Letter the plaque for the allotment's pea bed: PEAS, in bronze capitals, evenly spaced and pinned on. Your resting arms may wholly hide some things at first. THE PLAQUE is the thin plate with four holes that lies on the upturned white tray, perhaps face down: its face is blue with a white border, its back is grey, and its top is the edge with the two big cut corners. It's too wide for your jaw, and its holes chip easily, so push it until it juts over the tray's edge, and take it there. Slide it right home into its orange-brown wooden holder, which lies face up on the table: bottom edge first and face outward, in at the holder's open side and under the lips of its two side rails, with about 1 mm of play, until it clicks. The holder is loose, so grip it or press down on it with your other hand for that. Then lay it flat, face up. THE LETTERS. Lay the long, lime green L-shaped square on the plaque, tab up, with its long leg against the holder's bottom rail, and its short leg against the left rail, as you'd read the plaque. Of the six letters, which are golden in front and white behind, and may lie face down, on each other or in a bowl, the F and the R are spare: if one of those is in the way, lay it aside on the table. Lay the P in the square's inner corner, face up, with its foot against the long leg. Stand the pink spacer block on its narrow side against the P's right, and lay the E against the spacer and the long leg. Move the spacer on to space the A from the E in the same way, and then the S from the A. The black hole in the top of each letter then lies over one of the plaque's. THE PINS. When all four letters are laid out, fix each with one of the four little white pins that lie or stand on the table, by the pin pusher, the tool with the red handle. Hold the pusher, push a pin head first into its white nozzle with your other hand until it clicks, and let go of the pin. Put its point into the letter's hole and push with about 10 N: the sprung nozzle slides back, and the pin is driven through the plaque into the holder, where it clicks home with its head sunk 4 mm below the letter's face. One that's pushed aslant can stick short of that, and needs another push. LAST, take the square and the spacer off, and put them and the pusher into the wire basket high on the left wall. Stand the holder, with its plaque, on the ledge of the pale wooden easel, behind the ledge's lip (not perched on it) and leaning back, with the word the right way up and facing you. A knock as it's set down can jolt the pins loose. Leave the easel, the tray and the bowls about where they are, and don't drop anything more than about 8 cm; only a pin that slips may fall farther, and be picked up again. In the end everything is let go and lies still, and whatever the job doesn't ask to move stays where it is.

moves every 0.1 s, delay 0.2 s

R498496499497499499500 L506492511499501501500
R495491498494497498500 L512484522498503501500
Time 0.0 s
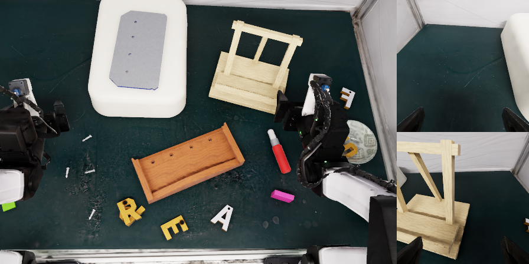C567 R570683358499536593600506499094 L413692348484543589599503517094

R494488498492497498500 L515478529499503501500
R491483498491496497460 L520478534499504502491
R487488495488495497460 L521487533496504502491
R486496491486495496460 L520493531494503503495
R484501487484494496480 L521493531495503503500
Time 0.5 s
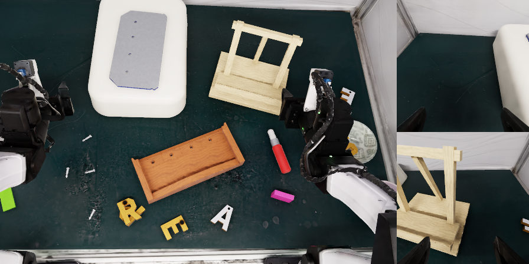C567 R569680358499540592600505499076 L417685356487542590599503513090

R482503485483494496490 L523492531495503504500
R482502485483494496500 L523493529496502504500
R481502485483494495500 L525492529496502504500
R481503484483495495500 L526493529496503504500
R482504483484496495500 L525493528496502504500
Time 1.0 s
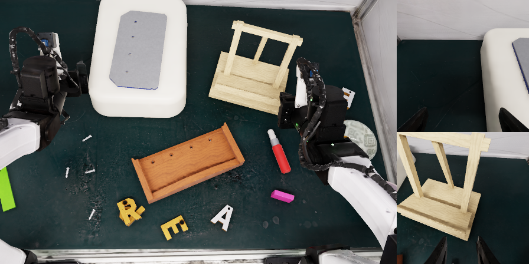C567 R561679355493557582600502508036 L427682371492547588600506506086

R483506482483496495500 L527494527496503504500
R483509482482496495500 L529495525496503505500
R484510483482497495500 L529496523496503505500
R483512482482496495500 L531497523496503505500
R483513481481497495500 L533497522496503505500
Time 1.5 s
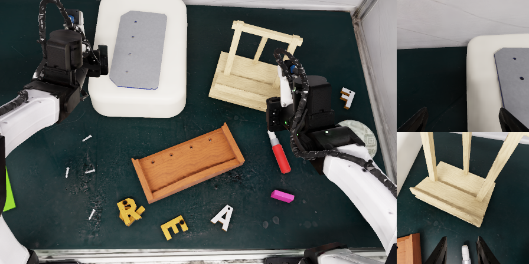C567 R554679350490569572599498515036 L438679382496550586600508500086

R484512481482497495500 L531497521496502505500
R483512481482497495500 L534499519496503505500
R483513480482497495500 L535501517496503506500
R484513481483497495500 L533502516497503506500
R485514481482497495500 L535504514497503506500
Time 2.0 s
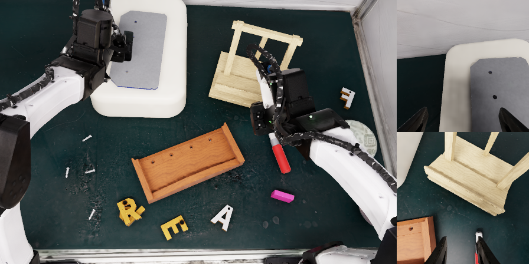C567 R545683345489582556597497523036 L452678392500553585599511494086

R485514481482497495500 L536506513496503506500
R485514481482497495500 L534505512497503506500
R485515481483496496500 L532510511497503506500
R487514481483497496500 L527514509497502505500
R489513482484497497500 L523516509498501505500
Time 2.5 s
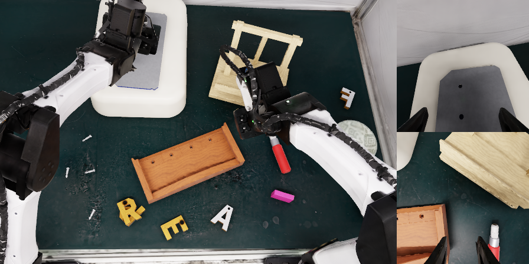C567 R537689341492592538595496530036 L469679399503556583598515486086

R490510484486497497500 L519515508498501505500
R494507486489498498500 L512509505499500504500
R495508487490498498500 L506502503
R495509488490498498500 L501497502
R495510489490498497500 L500496503
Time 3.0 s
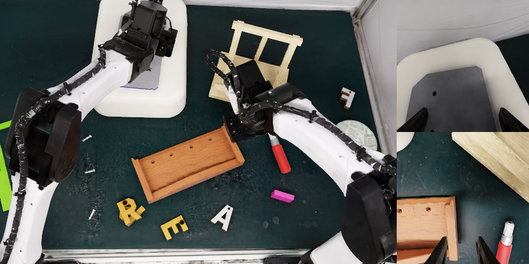C567 R533694337494597525594497535036 L477685402504560580597518482086

R495510490490498497500 L501495503
R496508490490498498500 L501495504
R496507490491497498500 L501496503
R496507489491497498500
R497506490492497498500 L501503500
